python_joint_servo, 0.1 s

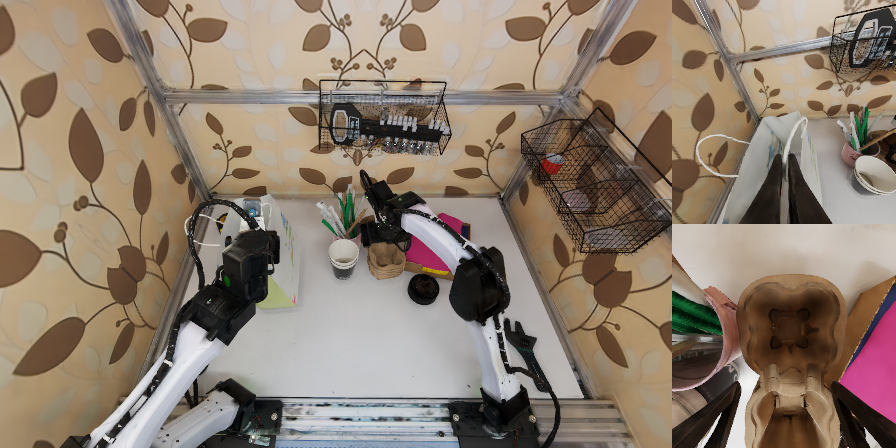R joints 30 132 122 -62 6 19, 459 -63 109, 32 6 -94, 18 -98 0, 91. L joints -30 53 58 -22 -38 -1, 312 250 356, 96 17 -24, 14 -98 -15, 4. Camera -120 68 893, 63 1 -77, 1 -100 0
right.servo_j([0.518, 2.299, 2.130, -1.090, 0.110, 0.325])
right.gripper.move(0.091)
left.servo_j([-0.521, 0.927, 1.015, -0.381, -0.669, -0.012])
left.gripper.move(0.004)

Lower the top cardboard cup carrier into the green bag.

right.servo_j([0.507, 2.300, 2.110, -1.068, 0.103, 0.309])
right.gripper.move(0.092)
left.servo_j([-0.519, 0.722, 0.978, -0.512, -0.453, 0.205])
left.gripper.move(0.000)
